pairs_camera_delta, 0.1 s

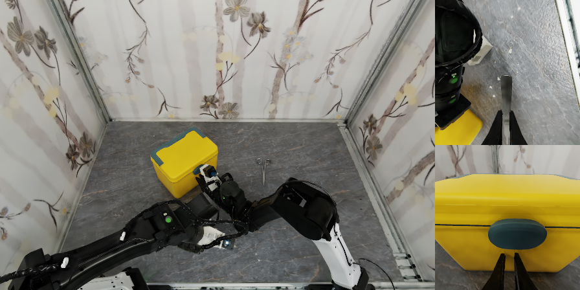R -64 125 939, -66 -45 60, 74 -51 44, 12. L -39 268 764, 30 40 87, -28 91 -32, 9. Camera 879, 1 -64 -77

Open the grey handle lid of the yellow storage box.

R: position x=+0 y=-31 z=-28 rotation rx=+0.8 ry=-0.6 rz=+0.5 grip=-1 | L: position x=+0 y=+0 z=+0 rotation rx=+0.0 ry=+0.0 rz=+0.0 grip=-4
